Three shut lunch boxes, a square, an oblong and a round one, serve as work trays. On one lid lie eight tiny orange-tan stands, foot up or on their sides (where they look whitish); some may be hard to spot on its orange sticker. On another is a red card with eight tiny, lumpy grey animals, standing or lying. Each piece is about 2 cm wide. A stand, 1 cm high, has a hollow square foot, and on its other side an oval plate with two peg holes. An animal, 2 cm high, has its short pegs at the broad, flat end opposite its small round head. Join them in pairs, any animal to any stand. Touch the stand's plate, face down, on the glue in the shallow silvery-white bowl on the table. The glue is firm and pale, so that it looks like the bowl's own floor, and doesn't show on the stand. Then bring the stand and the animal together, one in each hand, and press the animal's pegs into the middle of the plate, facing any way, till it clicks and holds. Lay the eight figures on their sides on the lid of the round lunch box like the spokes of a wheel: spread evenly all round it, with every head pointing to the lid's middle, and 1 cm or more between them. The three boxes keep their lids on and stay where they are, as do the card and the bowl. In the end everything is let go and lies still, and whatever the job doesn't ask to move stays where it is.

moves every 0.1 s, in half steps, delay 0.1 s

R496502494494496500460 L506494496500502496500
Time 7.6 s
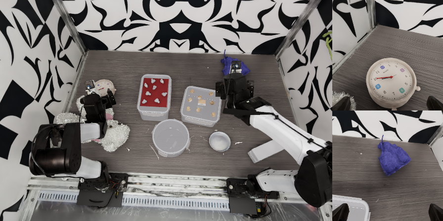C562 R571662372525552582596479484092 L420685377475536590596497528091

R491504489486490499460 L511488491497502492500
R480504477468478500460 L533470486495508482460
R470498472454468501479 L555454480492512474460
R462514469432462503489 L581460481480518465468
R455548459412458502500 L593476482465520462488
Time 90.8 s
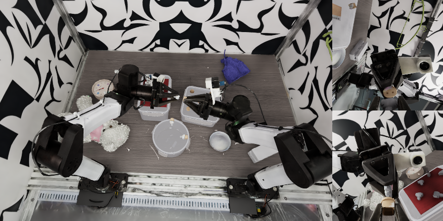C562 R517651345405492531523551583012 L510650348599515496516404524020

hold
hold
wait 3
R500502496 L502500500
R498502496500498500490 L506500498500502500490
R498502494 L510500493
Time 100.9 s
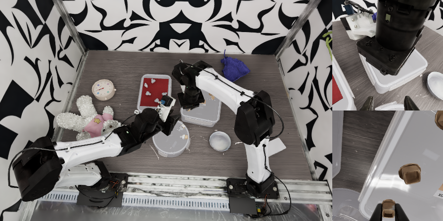C562 R525688354500600500598500518013 L509670342564544563575483436036

R562422446526606530490 L420560570416434532500
R570438443526622534490 L416564564414432534500
R578482441518632535490 L414560558416428534500
R576512439513636537490 L409556554416426534500
R576548439506638534490 L409552550420424533500
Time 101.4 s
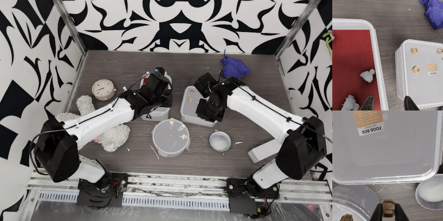C562 R542681337492599512590512458012 L500669362533576557595474480036

R576568441502636532490 L407550546422424533500
R565590450493616517490 L409546544426424531500
R555600456484596505490 L409542542430424531500
R529576482486564499490 L421538541445432524500
R514552499488540497490 L432538539457440519500
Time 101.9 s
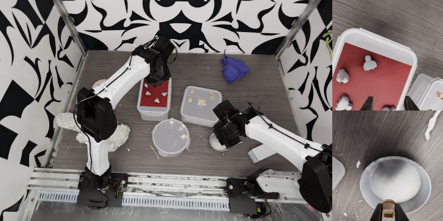C562 R558699320495600508541509409012 L491670384504594534594484531036

R501528512494522496490 L445536516467458516500
R499520512496512496490 L460534503477472514500
R497512512496508498490 L465536482479484513500
R497508514498506498490 L468534476481490511500
R497508512500506498490 L473534484485492511500
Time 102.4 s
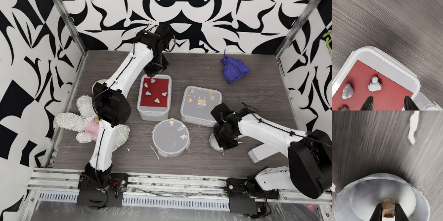C562 R559706319499600500531500405012 L487670391497596526586489551036

R497508512 L475534488485494511500
R499508512 L475534488487494511500
R497508512 L477532490487494511500
R497508512 L479530491489496509500
R497508512 L483526493490496507500
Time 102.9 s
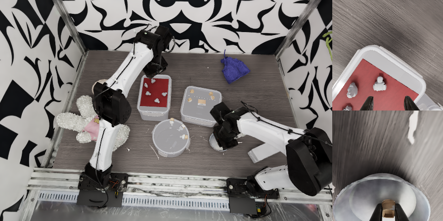C562 R559706319500600499530499405012 L486672390494597523585493552036

R497508512 L492514495494498504500
R497508512 L496504496
R497508512 L500502496
R499508512
R499508512 L504498502
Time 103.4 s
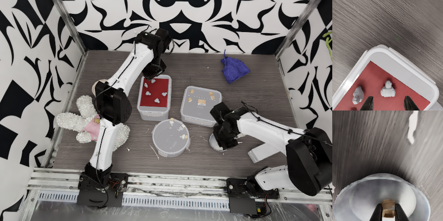C562 R559706319500600498530499405012 L484674389491598519584498554036

R499508512 L504496502
R497508512 L504498502
R497508512 L504496502
R497508512 L502496502
R499508512 L502496502
R499508512
R497508512
R491488521516498505490 L500500502
R484466531531492510490 L500502502
R459420553557476518490 L498508502498500500500
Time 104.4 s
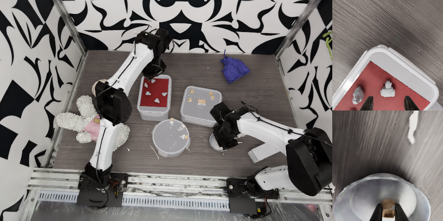C562 R559705320498600502530502405012 L484674389491598519584498554036

R438380568578460523490 L498516502
R413366580583448516490 L498522502496500502500
R402370587579446509490 L498530504494500502500
R392376597572448501490 L496534502492500503500
R389368606572454501490 L496532504494500502500
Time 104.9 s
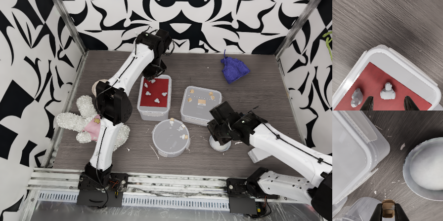C562 R545686329481591536552541425012 L484676389490598518584499554036

R389364606572460499490 L496520504
R387360604570464499490 L496512504
R396370593564472500490 L496512502
R405380585556480500490 L496512502
R430416569542488499490 L494512500
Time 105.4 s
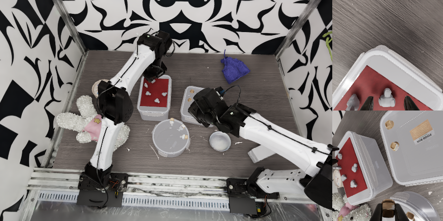C562 R522665346468573560569562462012 L484679390489598517584500554036

R450446558528496500490 L496508500
R473464542520500501490 L498506500
R484468529516502503490
R489462521516502505490
R489460519515502507490
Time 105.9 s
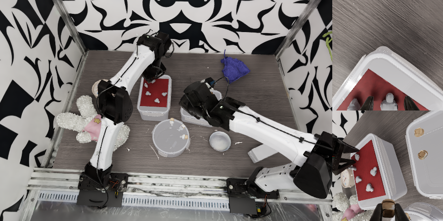C562 R517663351468571563572561468012 L483680390489598516584501554036

R489460519515502507490
R489460519515502507490
R489466515513502507490
R493478509508500505490
R496488504
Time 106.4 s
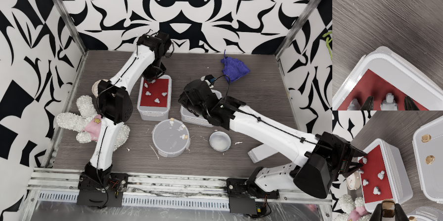C562 R516659353467566567570565471012 L483680390489598516584501554036

R500494502
hold
hold
hold
hold
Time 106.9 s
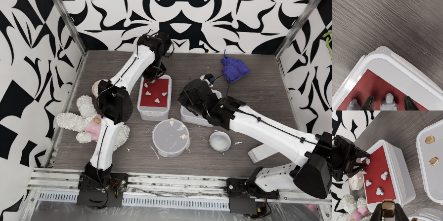C562 R515658354466565568570566472012 L483680390489598516584501554036

hold
hold
hold
L500500498498500500464
L500500498498500500464
L498500498498500500483
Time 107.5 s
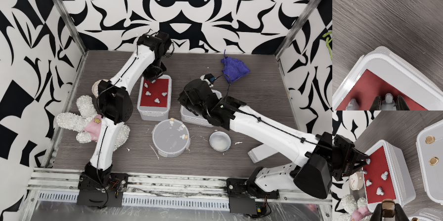C562 R516658354466565568570566472012 L484680390489598516584500554018

L498502494498500502483
L498502496498500502483
L498502496
L498502496
L514482493503496490490
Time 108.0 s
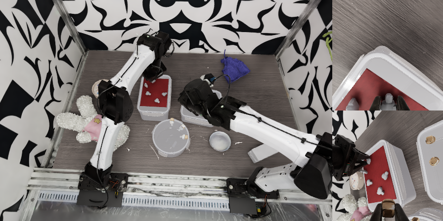C562 R515658354466565568570566472012 L484680390489598516584501554018

L527462488506494476490
L563438460501490450490
L598414433495484424490
L624404407484482407490
L641404388475482399490
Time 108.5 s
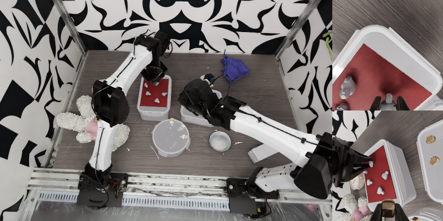C562 R515658353466565568570566472012 L490676383507599510580488559018

L637424387470488410490
L623440393469494422490
L595446421480498441490
L568444443491502458490
L544444469500502472490
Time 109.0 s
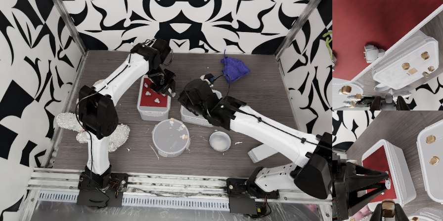C562 R515658353466565568570566472012 L508669362548588491566471569018

L529450484505500480490
L517460491505500484490
L514466493505500488490
L512466493505500488490
L512466493505500490490
